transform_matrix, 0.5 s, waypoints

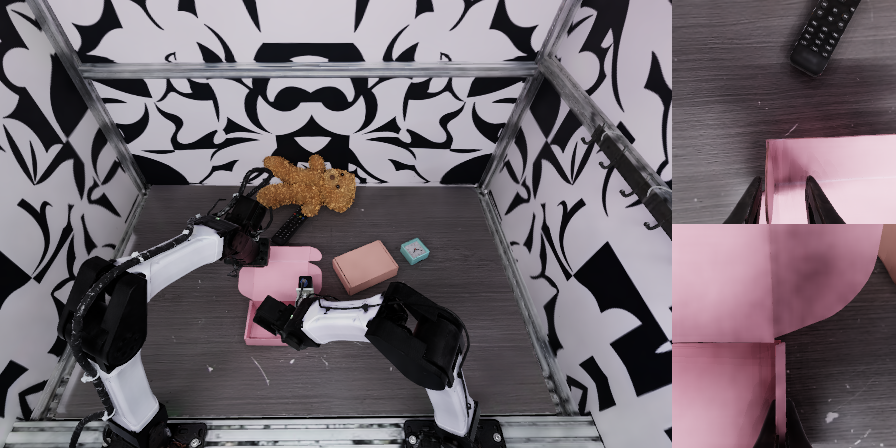R 253 4 23, 50 -3 -87, -3 -100 2, 5. L 399 138 100, 40 -5 -92, -7 -100 2, 33. Camera -120 -52 878, 63 -2 -78, -1 -100 1
right matrix: 0.865 -0.026 0.501 0.253 -0.011 -0.999 -0.033 0.004 0.501 0.023 -0.865 0.023; gripper: 0.005
left matrix: 0.914 -0.069 0.399 0.399 -0.054 -0.997 -0.049 0.138 0.402 0.023 -0.916 0.100; gripper: 0.033

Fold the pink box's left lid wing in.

right matrix: 0.864 -0.025 0.503 0.254 -0.013 -1.000 -0.029 0.005 0.503 0.019 -0.864 0.024; gripper: 0.000
left matrix: 0.909 -0.035 0.415 0.403 -0.044 -0.999 0.012 0.148 0.414 -0.029 -0.910 0.106; gripper: 0.032
